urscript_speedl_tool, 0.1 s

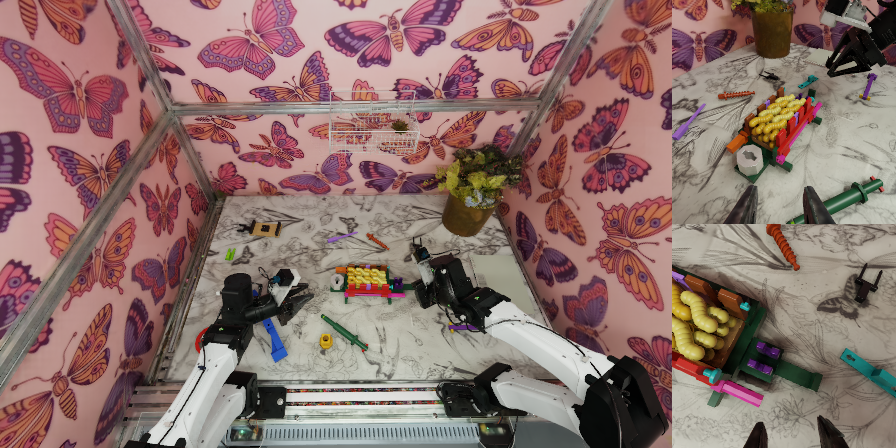R 231 767 399, -22 75 63, 92 -7 40, 29. L -89 704 344, 83 28 48, 51 -1 -86, 32. Camera 885, -1 78 63, 100 2 0

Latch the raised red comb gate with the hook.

speedl(in_tool([-0.034, 0.110, -0.017, 0.07, -0.12, -0.11]), a=5) # right
rq_move(175) # right
speedl(in_tool([0.000, 0.000, 0.000, 0.00, 0.00, 0.00]), a=5) # left
rq_move(172) # left
